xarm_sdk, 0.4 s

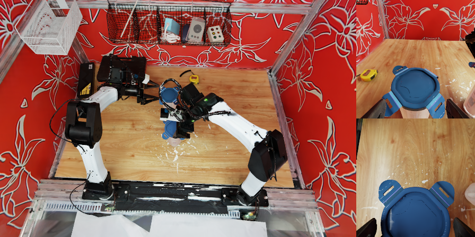R 257 9 160, -2 54 -84, 100 3 -1, 93. L 431 106 171, 8 -98 -18, -100 -8 0, 70. Camera -112 -10 908, 48 1 -88, 4 -100 1
right.set_servo_cartesian([256.7, 8.8, 160.1, -179.5, -32.9, 91.5])
right.set_gripper_position(844)
left.set_servo_cartesian([430.7, 106.2, 171.4, -178.6, -79.7, -86.9])
left.set_gripper_position(637)

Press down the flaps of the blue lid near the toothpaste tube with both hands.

right.set_servo_cartesian([280.4, 3.4, 207.0, -179.7, -40.3, 92.2])
right.set_gripper_position(850)
left.set_servo_cartesian([430.7, 106.2, 171.4, -178.6, -79.8, -86.9])
left.set_gripper_position(634)
